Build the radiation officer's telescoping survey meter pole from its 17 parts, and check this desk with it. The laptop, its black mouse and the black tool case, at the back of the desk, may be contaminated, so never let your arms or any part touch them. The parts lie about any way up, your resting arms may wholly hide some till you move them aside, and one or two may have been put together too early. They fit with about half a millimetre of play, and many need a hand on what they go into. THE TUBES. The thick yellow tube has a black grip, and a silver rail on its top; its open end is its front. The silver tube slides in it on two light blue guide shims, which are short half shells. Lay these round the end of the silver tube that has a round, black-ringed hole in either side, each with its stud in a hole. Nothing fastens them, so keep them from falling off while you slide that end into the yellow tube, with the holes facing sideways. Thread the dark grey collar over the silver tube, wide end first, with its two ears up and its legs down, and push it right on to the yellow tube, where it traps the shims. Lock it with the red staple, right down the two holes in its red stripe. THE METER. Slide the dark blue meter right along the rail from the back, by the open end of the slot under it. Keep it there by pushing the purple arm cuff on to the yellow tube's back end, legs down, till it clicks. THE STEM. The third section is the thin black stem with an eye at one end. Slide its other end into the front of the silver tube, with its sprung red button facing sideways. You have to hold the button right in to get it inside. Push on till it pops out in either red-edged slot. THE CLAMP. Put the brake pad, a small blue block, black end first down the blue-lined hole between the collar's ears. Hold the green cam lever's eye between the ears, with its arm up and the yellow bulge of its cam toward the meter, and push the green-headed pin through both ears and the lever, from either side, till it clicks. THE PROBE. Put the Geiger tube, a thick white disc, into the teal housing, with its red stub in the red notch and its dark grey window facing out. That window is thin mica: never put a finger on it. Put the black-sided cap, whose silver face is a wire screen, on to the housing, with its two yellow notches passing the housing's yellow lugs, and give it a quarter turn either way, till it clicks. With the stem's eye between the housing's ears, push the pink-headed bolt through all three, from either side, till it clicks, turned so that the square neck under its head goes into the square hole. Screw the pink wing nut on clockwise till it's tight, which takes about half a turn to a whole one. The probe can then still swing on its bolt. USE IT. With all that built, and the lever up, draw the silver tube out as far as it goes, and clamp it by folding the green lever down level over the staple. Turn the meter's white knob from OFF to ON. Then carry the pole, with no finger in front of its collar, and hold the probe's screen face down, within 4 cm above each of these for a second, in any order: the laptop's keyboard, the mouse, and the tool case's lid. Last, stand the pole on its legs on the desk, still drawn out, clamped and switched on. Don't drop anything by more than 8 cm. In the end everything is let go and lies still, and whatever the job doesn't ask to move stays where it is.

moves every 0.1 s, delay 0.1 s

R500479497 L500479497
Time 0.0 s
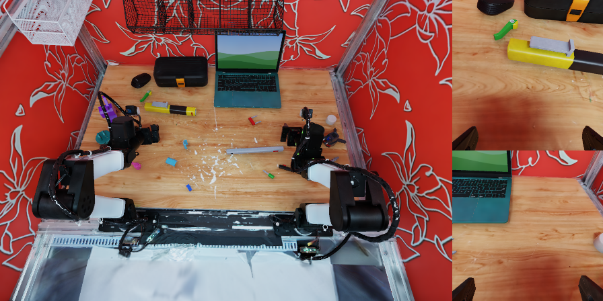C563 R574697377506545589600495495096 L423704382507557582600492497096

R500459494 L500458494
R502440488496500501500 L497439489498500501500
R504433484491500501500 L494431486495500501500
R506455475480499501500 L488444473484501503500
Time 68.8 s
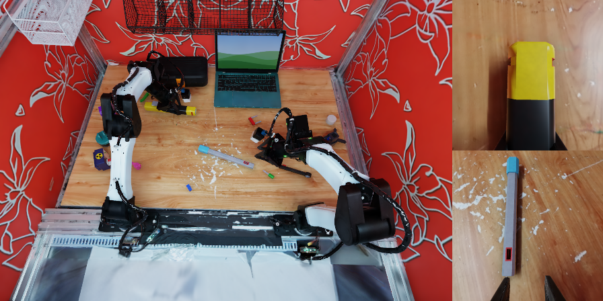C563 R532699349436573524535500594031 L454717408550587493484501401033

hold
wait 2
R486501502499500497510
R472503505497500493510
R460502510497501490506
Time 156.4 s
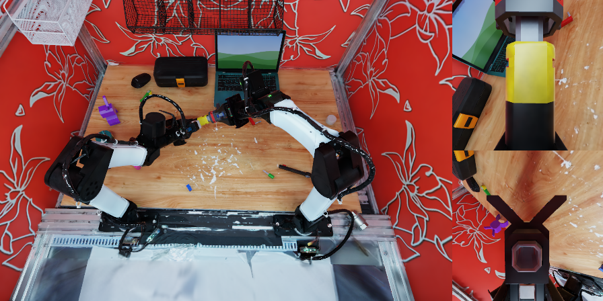C563 R493673370427564523534564431028 L473695381564540566532564430033

R489507499
R489507500
R488507499498499502500
R488507499498499502500
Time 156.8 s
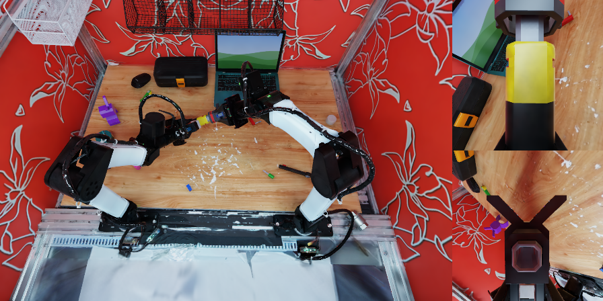C563 R492673370427564524534564431028 L473695381563540566532564430033

R488508499498499502500
R488508500
R488508500 L501499499
R488508500
R488508500
R489507500 L502499499
R491507499 L503499498
R492505498 L505498498
R493504498 L505497498
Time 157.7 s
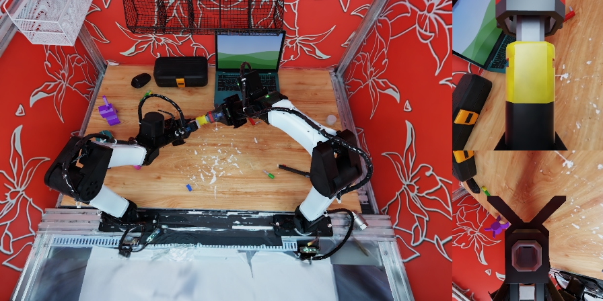C563 R492674370427564524533564430028 L471696381562541567532564430033

R493504497 L506496498
R493504497 L506496498
R493503497 L506496498501502498490
R493503497 L506496498501503498490
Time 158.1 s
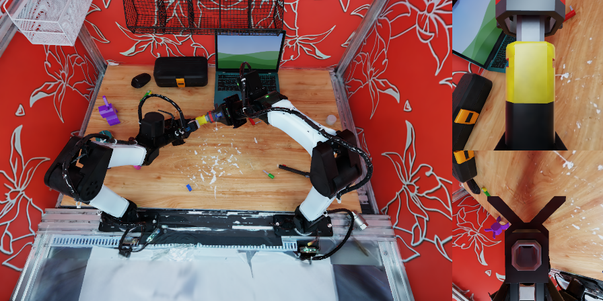C563 R491675371427564524533564430028 L471696381562541567533564430033

R493503497499498502500 L506496498501503498490
R493503497 L506496498501503498490
R493503496 L506496497501503498490
R493503496499498502500 L506496497501503498490
R493503497 L506496498501503498490
R494503496498496504500 L506496498501503498490
R495502496497495505500 L506496497501503498490
R495502496496494507500 L506496497501503498490
R496502496496493508500 L506496497501503498490
R495502495497494506500 L507496497501503498490
R493501494498496503500 L507496497501503498490
R493501493500498500500 L506496497501503498490
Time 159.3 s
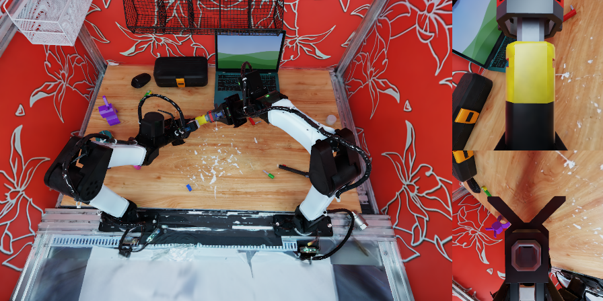C563 R492675371426563523532564430028 L471696381562541567533564431033

R492502494501500499500 L506497498501503498490
R493501494500498501500 L506497498501503498490
R495500494499496503500 L506495498501503498490
R496499494498495504500 L507493497502503498490
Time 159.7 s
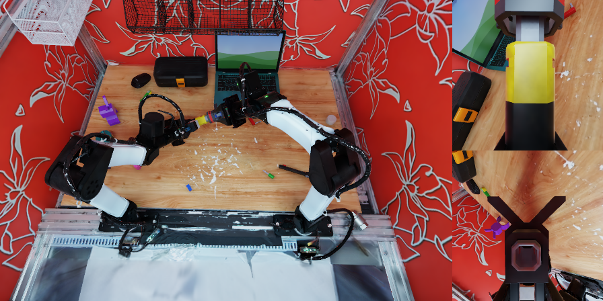C563 R491675371427564524532563430028 L471696381562542567533564430033

R496499494498495505500 L507493497502503498490
R495499494498496503500 L507493497502503498490
R495500494499498502500 L507494497502503498490
R495500494 L507494497502503498490
R495500495 L507494497501503498490
R495500494 L507494497502503498490
R495500494 L507493497502503498490
R495500494 L507494497501503498490
R495500494 L507494497501503498490
R495500495 L507494497501503498490
R495500494 L506494497501503498490
R495500495 L507494497502503498490
R495500494 L507494497502503498490
R495500494 L507494497501503498490
R495500495 L507494497501503498490
R495500494 L507494497502503498490
R496499494499496504500 L507494497502503498490
R497499494497494506500 L507494497501503498490
R498498494497493507500 L507494497502503498490
R499497494496492508500 L506494497502503498490
R498497494496491509500 L506495497501503498490
R497498492496490509500 L504497497
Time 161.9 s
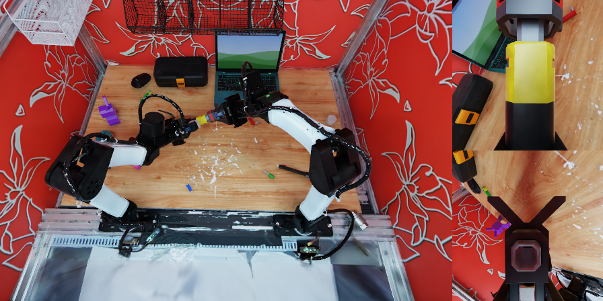C563 R492675372425562523531563429028 L471695382562540567533564431033

R496497492497491508500 L503497497
R496497491497491507500 L503497498
R495496491498493506500 L502498498
R495496491498494505500 L502498498
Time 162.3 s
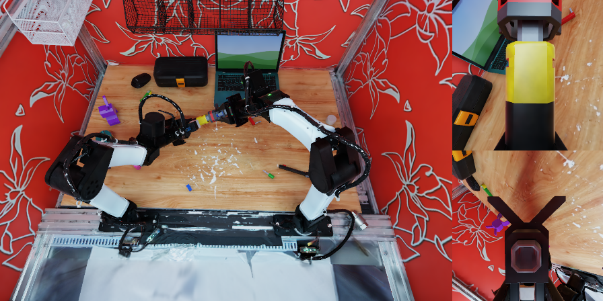C563 R493675372424561521531563429028 L472695381563540567533564431033

R495496491499495504500 L502498498
R495497491499496503500 L502498498
R495497492500497502500 L502498498
R495497492500498501500 L502498498
R495497492501498500500 L502498498
R495497492501499499500 L502498499
R496496493501500499500 L501498500
R500496496502502498500 L498499502
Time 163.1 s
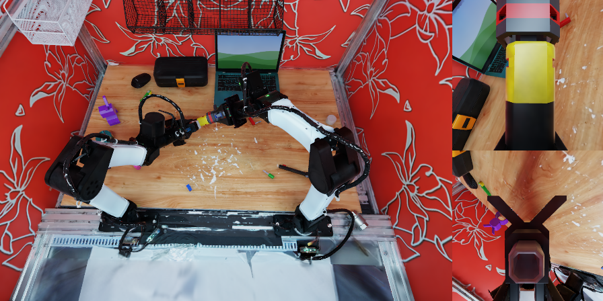C563 R491675370424562520533563430028 L473695380565540564532563429033

R503496499502503498500 L497500503501497501490
R503496499502502498500 L497500503501497501490
R503496499 L497500503501498501490
R504496499 L497500503
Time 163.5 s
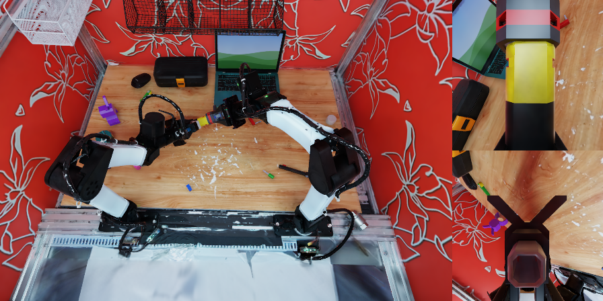C563 R491675370425563521533563430028 L473695380566540564532563429033

R503496499 L497500503
R503497499 L497500503
R503498499 L497501502
R503499499 L496502502
